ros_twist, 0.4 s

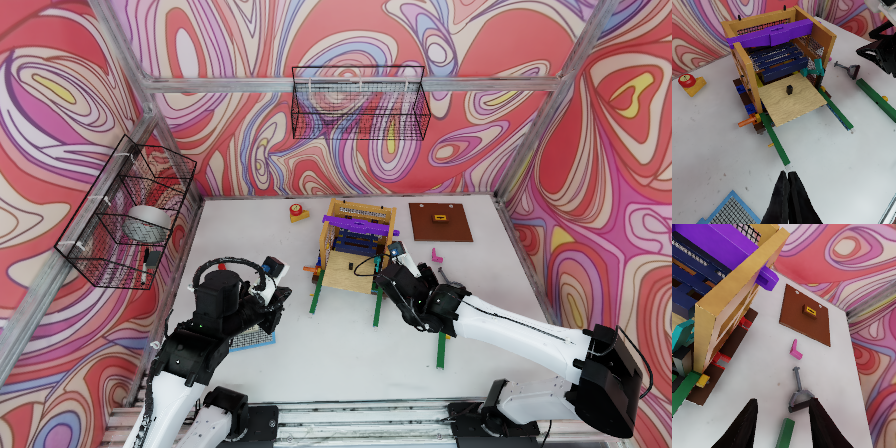R 304 -138 198, 84 -22 -50, 8 -86 51, 37. L 215 172 257, 65 -56 -52, -65 -76 1, 0. Camera -119 63 905, 63 -1 -77, -2 -100 -1

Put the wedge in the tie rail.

right_twist: {linear: {x: 0.015, y: -0.068, z: -0.022}, angular: {x: -0.24, y: 0.56, z: 0.30}}
right_gripper: {position: 0.037}
left_twist: {linear: {x: 0.000, y: 0.000, z: 0.000}, angular: {x: 0.00, y: 0.00, z: 0.00}}
left_gripper: {position: 0.000}
